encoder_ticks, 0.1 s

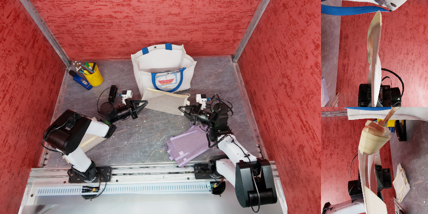R joints 6 60 16 35 -56 84, 259 -143 201, 47 87 -12, -9 -9 -99, 2. L joints -27 101 27 77 39 -97, 306 27 182, 39 -92 3, 8 7 99, 2. Camera -115 -40 934, 47 -1 -88, -3 -100 -1
2111,2731,2226,2441,1408,3007,2,1739,3199,2357,2928,2497,942,2

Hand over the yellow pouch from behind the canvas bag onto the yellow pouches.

2112,2728,2233,2459,1391,3008,0,1735,3181,2366,2917,2477,949,0
